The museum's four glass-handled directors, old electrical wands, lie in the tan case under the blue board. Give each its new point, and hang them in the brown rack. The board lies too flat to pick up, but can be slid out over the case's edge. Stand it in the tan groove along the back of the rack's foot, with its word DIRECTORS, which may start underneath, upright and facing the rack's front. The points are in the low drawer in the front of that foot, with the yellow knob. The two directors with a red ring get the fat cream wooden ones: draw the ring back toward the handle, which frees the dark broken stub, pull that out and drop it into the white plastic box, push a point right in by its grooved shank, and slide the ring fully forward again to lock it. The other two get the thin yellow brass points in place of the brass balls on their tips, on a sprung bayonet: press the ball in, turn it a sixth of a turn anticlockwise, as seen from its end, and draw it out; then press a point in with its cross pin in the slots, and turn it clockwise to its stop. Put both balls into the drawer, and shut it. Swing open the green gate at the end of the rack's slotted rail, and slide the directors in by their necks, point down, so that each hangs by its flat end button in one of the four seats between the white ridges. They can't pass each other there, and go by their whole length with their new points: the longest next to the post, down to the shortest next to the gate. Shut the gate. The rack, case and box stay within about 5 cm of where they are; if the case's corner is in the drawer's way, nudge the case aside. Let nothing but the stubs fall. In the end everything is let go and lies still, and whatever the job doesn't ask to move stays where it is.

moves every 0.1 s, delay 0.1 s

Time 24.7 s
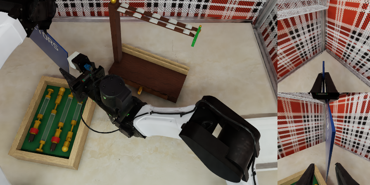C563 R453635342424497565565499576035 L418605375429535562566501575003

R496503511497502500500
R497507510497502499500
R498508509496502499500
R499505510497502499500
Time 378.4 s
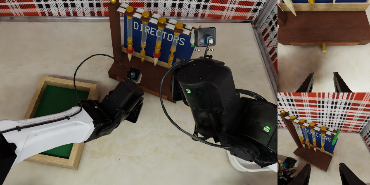C563 R533607326498541591600495504048 L501670333527573563591501460031

R500494498501500503500 L499496500
R500497499
hold
hold
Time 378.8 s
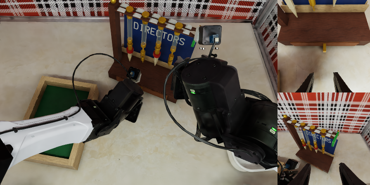C563 R533605326497539592600498503048 L500669333527573563592501460031

hold
hold
hold
hold
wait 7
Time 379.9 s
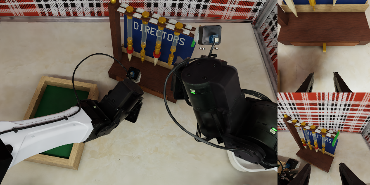C563 R533605326497540592600499504048 L500669333527573563592501460031

done
